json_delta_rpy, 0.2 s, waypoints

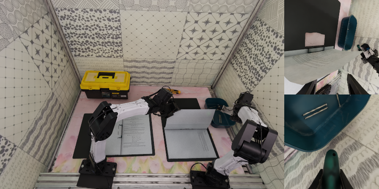R 347 -518 150, 38 -49 -79, 75 -34 57, 26. L 307 -110 196, 32 -70 -64, 19 -61 77, 52. Camera -208 67 902, 66 4 -75, 8 -100 3

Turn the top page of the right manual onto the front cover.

{"right": {"position": {"x": 0.0, "y": 0.0, "z": -0.1}, "rotation": {"roll": 0.1, "pitch": 0.1, "yaw": 0.0}, "grip": 0.00}, "left": {"position": {"x": 33.7, "y": 5.2, "z": -12.4}, "rotation": {"roll": 3.1, "pitch": -0.1, "yaw": -6.5}}}
